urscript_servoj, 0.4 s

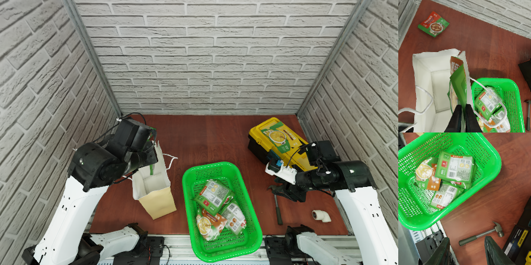R joints 7 56 73 -90 -27 -55, 150 -210 254, 21 49 -85, 91 -41 -1, 40. L joints -32 66 104 -89 -18 -43, 213 231 367, 64 -5 -76, 20 -95 23, 4. Camera -121 59 883, 63 1 -78, 1 -100 0
servoj([0.1253, 0.9753, 1.2807, -1.5658, -0.4637, -0.9526]) # right
rq_move(139) # right
servoj([-0.5635, 1.1597, 1.8068, -1.5619, -0.3119, -0.7421]) # left
rq_move(245) # left

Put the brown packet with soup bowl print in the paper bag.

rq_move(141) # right
servoj([-0.5422, 1.1390, 1.5948, -1.5134, -0.3223, -0.8278]) # left
rq_move(255) # left
